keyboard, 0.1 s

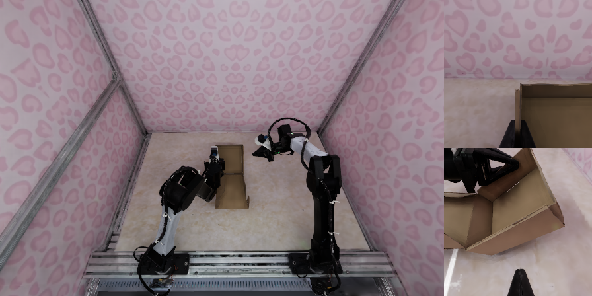R 178 778 596, -86 50 6, 8 2 100, 0. L -34 779 601, 0 7 100, 100 -1 1, 5. Camera 892, 0 77 63, 100 0 0

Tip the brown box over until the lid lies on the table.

L> r1 x2
